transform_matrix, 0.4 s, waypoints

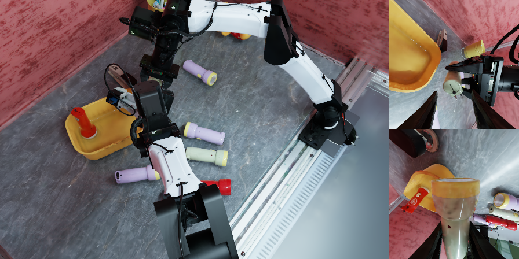R 415 9 132, 0 51 -86, -84 -47 -27, 36. L 377 39 168, 65 -57 -51, 5 -64 77, 56. Camera -27 365 862, 32 -40 -86, -77 -63 0
right matrix: 0.541 -0.841 -0.003 0.415 -0.722 -0.466 0.512 0.009 -0.432 -0.275 -0.859 0.132; gripper: 0.036
left matrix: 0.762 0.048 0.646 0.377 0.520 -0.640 -0.565 0.039 0.387 0.767 -0.513 0.168; gripper: 0.056

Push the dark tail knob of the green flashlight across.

right matrix: 0.537 -0.843 0.011 0.417 -0.730 -0.459 0.507 0.007 -0.422 -0.280 -0.862 0.131; gripper: 0.000
left matrix: 0.600 0.361 0.713 0.371 0.799 -0.319 -0.511 0.047 0.043 0.876 -0.480 0.173
